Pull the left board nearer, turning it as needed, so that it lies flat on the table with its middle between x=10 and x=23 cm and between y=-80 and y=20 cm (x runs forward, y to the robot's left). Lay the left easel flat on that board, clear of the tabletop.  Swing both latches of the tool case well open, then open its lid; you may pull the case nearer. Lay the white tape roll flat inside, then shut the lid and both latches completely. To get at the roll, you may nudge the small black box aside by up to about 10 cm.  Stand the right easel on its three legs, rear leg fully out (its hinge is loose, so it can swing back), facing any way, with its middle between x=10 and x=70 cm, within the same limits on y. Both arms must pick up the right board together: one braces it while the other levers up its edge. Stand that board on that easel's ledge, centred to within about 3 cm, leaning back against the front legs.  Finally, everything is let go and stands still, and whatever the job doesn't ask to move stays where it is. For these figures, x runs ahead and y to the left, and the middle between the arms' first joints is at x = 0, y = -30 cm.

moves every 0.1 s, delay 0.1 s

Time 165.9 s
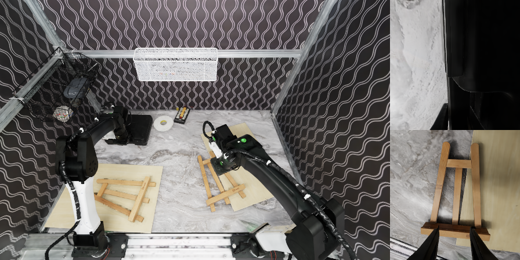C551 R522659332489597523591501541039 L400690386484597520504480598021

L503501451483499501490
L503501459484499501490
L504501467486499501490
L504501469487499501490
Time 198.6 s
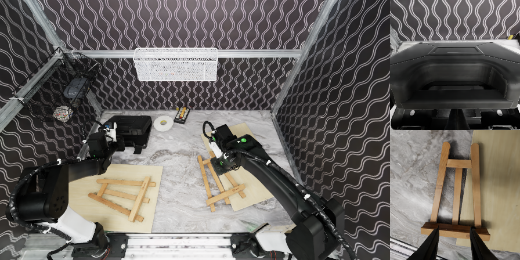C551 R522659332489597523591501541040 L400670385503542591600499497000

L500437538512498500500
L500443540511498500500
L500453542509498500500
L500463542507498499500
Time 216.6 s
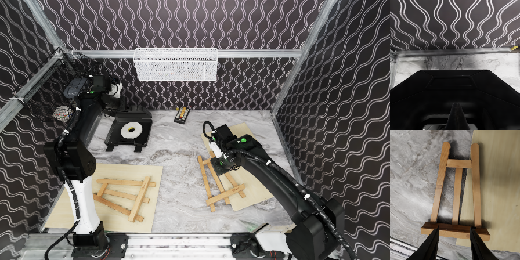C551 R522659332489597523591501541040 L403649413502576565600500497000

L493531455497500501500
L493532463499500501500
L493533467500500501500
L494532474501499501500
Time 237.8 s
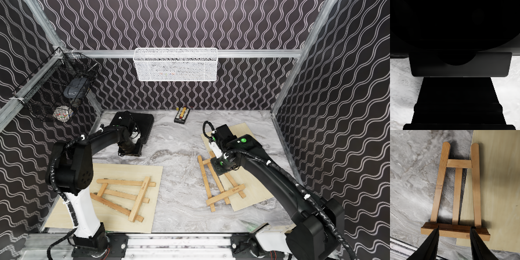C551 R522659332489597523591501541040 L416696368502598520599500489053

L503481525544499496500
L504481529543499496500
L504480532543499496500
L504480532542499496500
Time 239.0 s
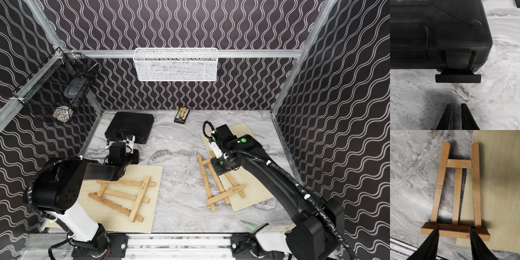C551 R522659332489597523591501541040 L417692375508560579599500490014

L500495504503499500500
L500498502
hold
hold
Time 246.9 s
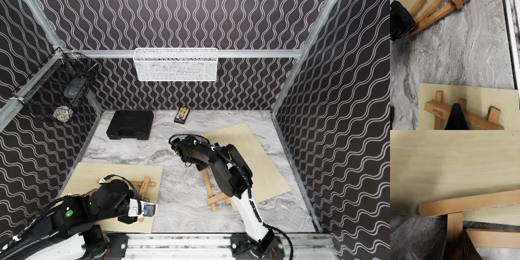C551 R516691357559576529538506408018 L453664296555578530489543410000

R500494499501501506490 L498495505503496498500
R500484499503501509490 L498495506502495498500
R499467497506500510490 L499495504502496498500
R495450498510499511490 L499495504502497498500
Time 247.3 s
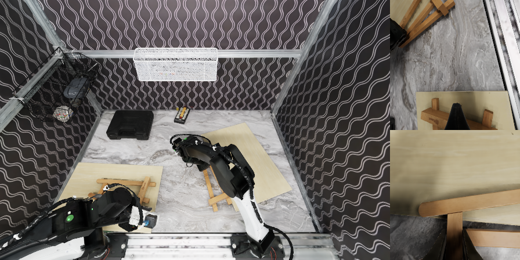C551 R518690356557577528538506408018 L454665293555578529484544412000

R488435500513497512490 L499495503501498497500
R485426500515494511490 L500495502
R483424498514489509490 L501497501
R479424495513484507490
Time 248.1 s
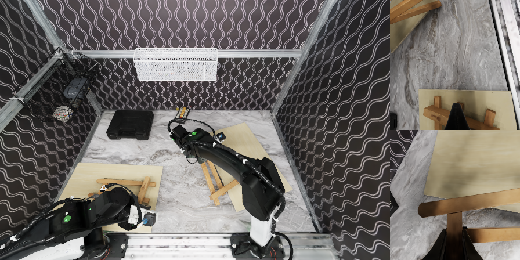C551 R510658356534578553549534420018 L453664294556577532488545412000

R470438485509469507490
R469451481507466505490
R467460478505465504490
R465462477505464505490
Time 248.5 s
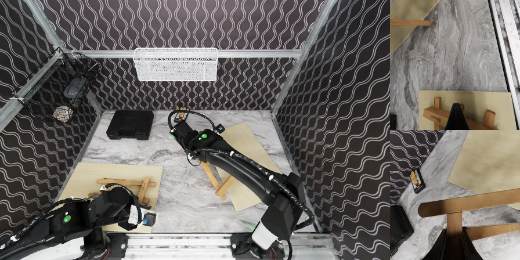C551 R503644352513575565566542438018 L454663294556576531488545412000

R463458478507464507490
R462455479508463509490
R461457477508463509490
R459460476508463510490
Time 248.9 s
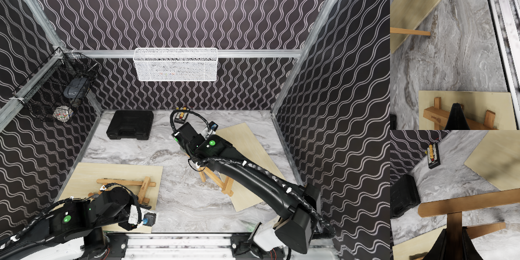C551 R495639346489575565581545461018 L454663294556576531488545412000

R458466473507463509490
R458469472506462509490
R459469471506462510490
R459468470507462511490
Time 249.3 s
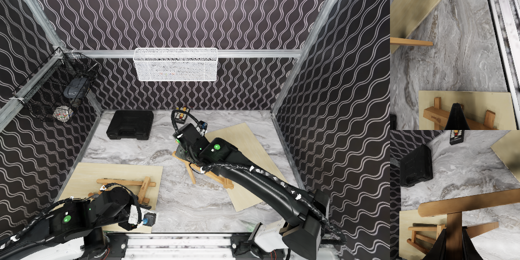C551 R486637340467576556587547488018 L454663294556576531488545412000

R460466469507462512490
R460465469508463512490
R461464470508464513490
R463465471507465513490
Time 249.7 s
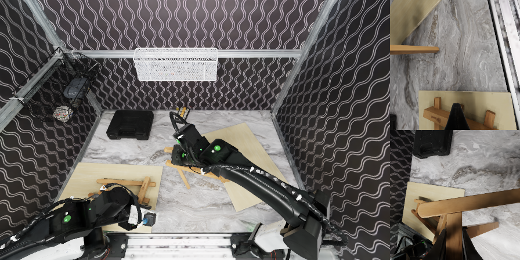C551 R477638333449576541586550514018 L454663294556576531488545412000

R465467474507466512490
R466468476507466512490
R467469478506467511490
R469468478506468511490
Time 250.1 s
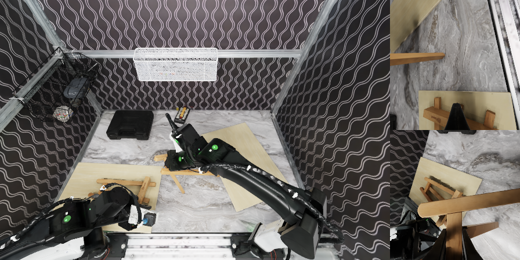C551 R470638326437575523576553536018 L454663294556576531488545412000

R472468477505468511490
R474469477505468511490
R473469483505473511490
R472468490505478512490
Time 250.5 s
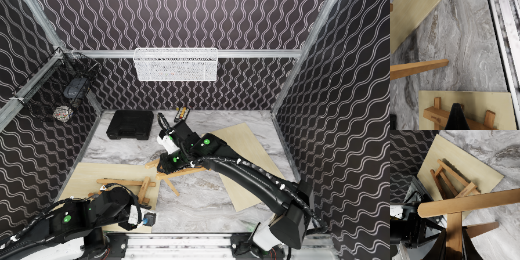C551 R464638321432573504563556554018 L454663294556576531488545412000

R478469494505484511490
R484468494506489511490
R490468494506492510490
R491468495505494510490
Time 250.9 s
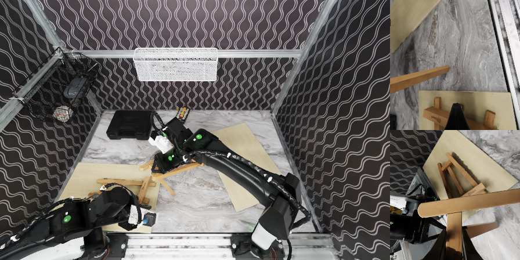C551 R460638321431572495556557560018 L454663294556576531488545412000

R491468495505495510490
R490467496505495511490
R491471497505496510490
R494479497504497508490
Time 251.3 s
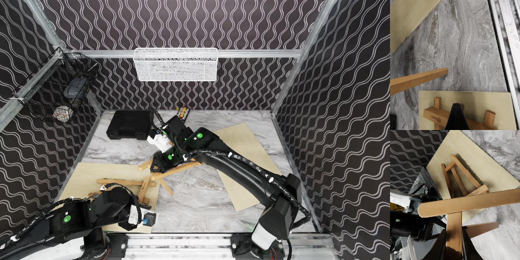C551 R459635320429570494552558562018 L454663294556576531488545412000

R496485498504498505490
R499488499503499504490
R500490499502500503490
R500492499
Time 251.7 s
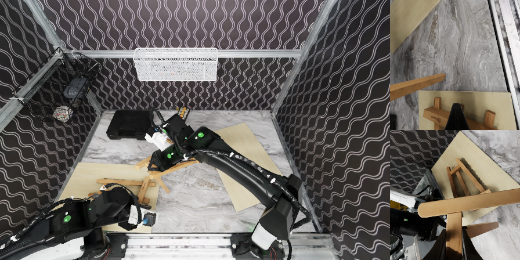C551 R457632320426567494549559565018 L454663294556576531488545412000

R500496500
hold
R500502500
R500502500
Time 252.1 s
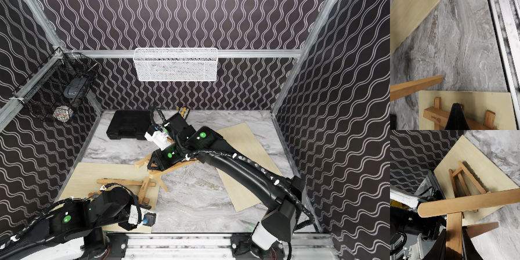C551 R458630320425566495547559566018 L454663294556576531488545412000

R500502500
R500502500
R500502500
R500502500
R500502500
R500502500
R500502500
R500501504500501504490
R500500507501501509490
R505505504498499510490
R511508501495498510490
R514506508492499510490
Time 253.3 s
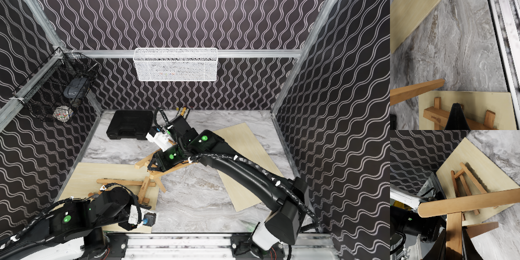C551 R458632320421562494544562565018 L454663294556576531488545412000

R515505513490499510490
R514503518490499510490
R514504519489498510490
R513509517488497509490
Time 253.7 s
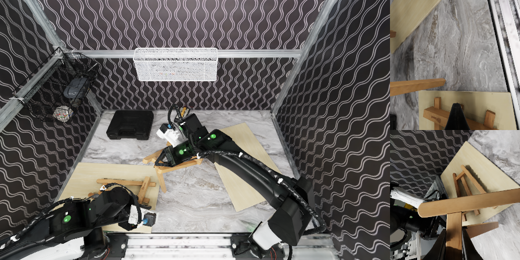C551 R463632325416554492539571559018 L454663294556576531488545412000

R513515516486496508490
R512522517486496507490
R513524517485496507490
R513523516487497507490
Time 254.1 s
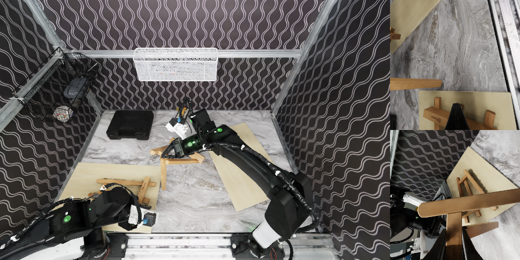C551 R468633333412545488533579551018 L454663294556576531488545412000

R512522514488496507490
R510522512489496507490
R510523511489496506490
R509523509489497505490
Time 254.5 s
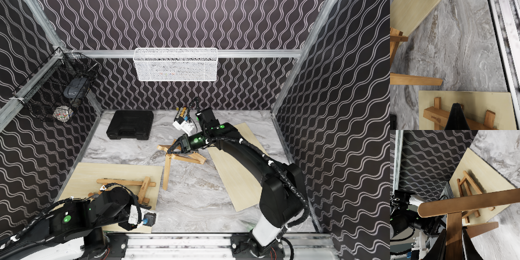C551 R472637339409539485529585544018 L454663294556576531488545412000

R509523508490498504490
R508522505491498504490
R507521503491498503490
R505518501492498502490
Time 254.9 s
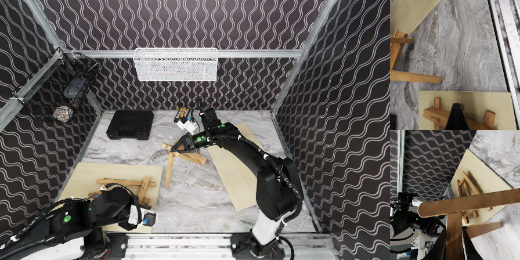C551 R474641343408535483527588539018 L454663294556576531488545412000

R504515498493497501490
R503514497494497501490
R503514497494498501490
R503514497494498500517
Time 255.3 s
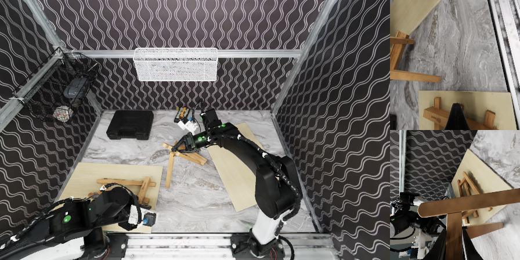C551 R475642343407534482525589538018 L454663294556576531488545412000

R503514497494498500517
R503514497494498500514
R502513497494499498500
R502511497495500498500
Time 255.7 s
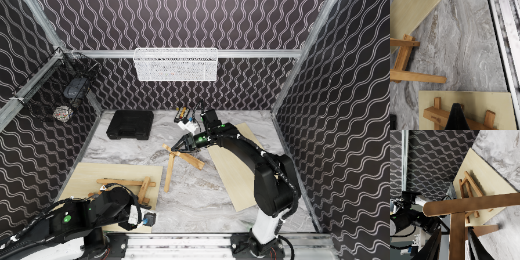C551 R475643343407531480522590538034 L454663294556576531488545412000

R502508498496501497500
R502505498497501498500
R501503498
R509502495497499498500
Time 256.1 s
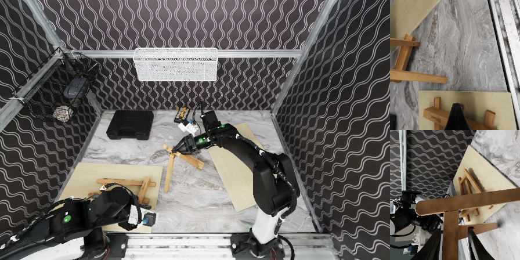C551 R475645343407532479523591535034 L454663294556576531488545412000

R517500492497498498500
R525496491497497498500
R528492493498497498500
R532486497 L528488516512506498500
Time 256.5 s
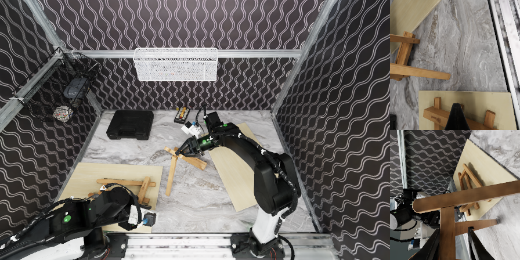C551 R480645340408532476524592531035 L454663294556576531488545412000

R535483500 L556475531523513495500
R534480510502500501500 L574470540528517494500
R532479520504502502500 L582464542529518492500
R520484514504501502500 L582463541529517490500
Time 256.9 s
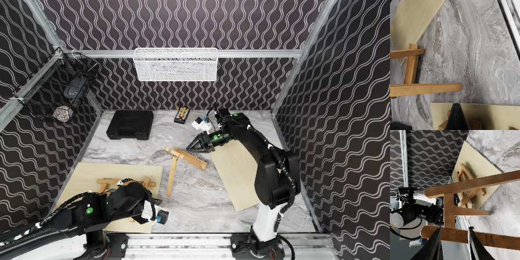C551 R491641345408534478526591532035 L466665302556575535476555420000

R509489504502499502500 L582464539529517489500
R530497492504500492540 L579479537528516491500
R557500490507502482540 L575490535526515492500
R578497497512506477522 L570502533524515493500
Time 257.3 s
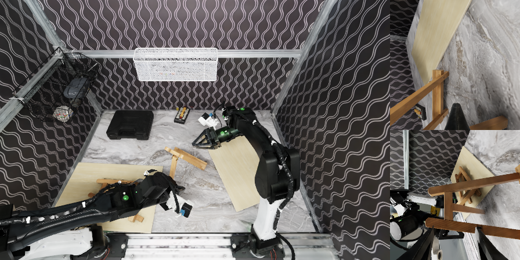C551 R499640347409536481528590534064 L487665313563566540465571439000

R586490501517508475500 L568507531523514493500
R583488503521507476500 L566513530522514494500
R580492505522507475500 L564517527521514495500
R580505507520508475500 L559526526517512497500
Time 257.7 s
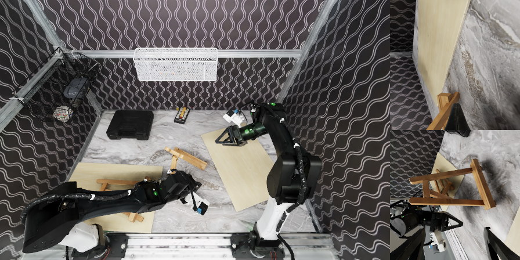C551 R525640351417555499550577539075 L504677321567562542455578457000

R580515510519508475500 L554534524512510499500
R578525510518508476500 L539519516508507497500
R576532511518508476500 L526502509505505496500
R572539511517508477500 L516487504504503494500
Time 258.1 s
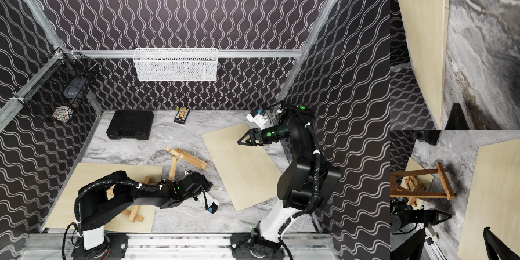C551 R551646354430569518569559541075 L516691327567561542448579468000

R570540513517508477500 L514483504503502493500
R568543514517507477500 L512487503502502494500
R568543516517507477500 L510489502501502495500
R568544516516507476500 L509491501501502496500
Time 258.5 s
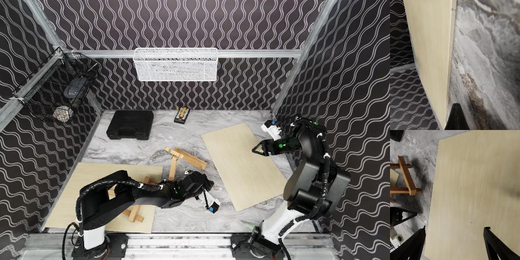C551 R571662355445577532582543538075 L518689328570558542450582471000

R569545518516508476500 L506495501
R561549508509508482500 L502499500
R553555497502509488500
R535539497500506492500 L499503500
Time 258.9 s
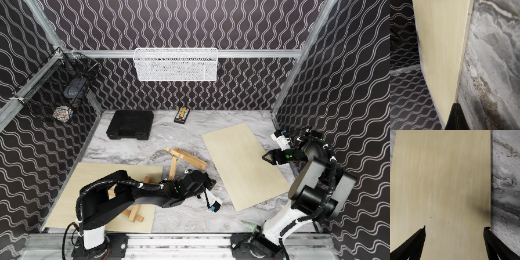C551 R589678355460581543590527533075 L520687328573555542452584473000

R521520500501503494500 L499503500
R511502506503500494500 L499503500
R508498506503500495500 L499503500
R505498505501500496500 L499503500
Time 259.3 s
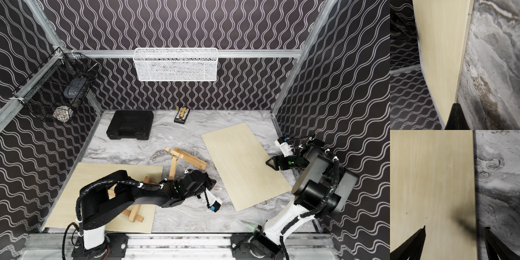C551 R594686353464582544592525529075 L520687328573555541452584473000

R504498503501500496500 L499503500
R503499502500500497500
R503498502
R502498501
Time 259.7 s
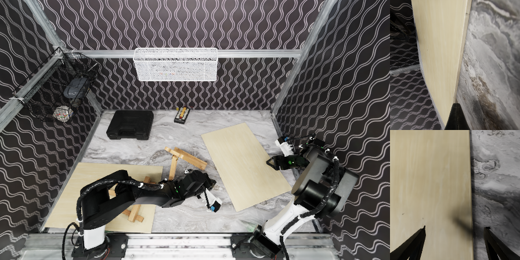C551 R596686354466583545593523529075 L520688328572555541452583472000

R501497501
R501497502
R500497502
R500497502
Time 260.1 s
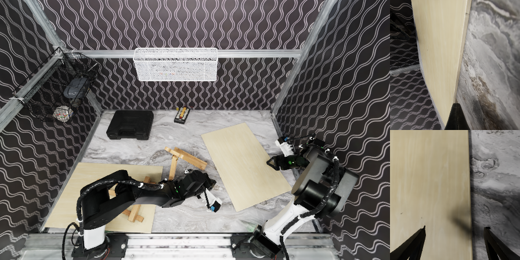C551 R596687354467583544593522529075 L520688328572555541452583472000

R500497502
R500497502
R500498501
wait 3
R497507500 L507507502500499501500
R495515501500499500500 L513515504500498501500
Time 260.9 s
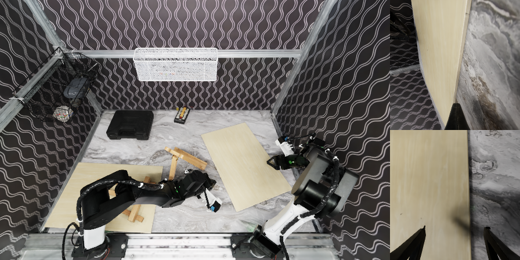C551 R596686354467583545593522529075 L520688328572555541452583472000

R494521501 L517519505
R494526498 L515518504500497499500
R496527497 L511512503500497498500
R498527496 L510507502501498497500
